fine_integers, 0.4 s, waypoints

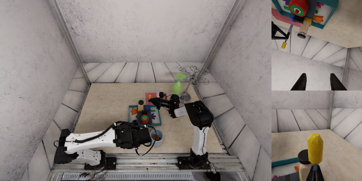R 409 -44 157, 29 96 0, 96 -29 5, 5. L 173 103 246, 82 0 -58, -20 94 -28, 36. Camera -144 76 886, 67 0 -74, 0 -100 0
40857,-4417,15726,-14032,-10913,-14570,469,17309,10302,24576,-3845,21604,-1998,3643

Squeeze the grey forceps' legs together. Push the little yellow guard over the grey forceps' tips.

40740,-4317,15107,-13981,-10935,-14599,0,17313,10316,24569,-3847,21604,-1994,3694
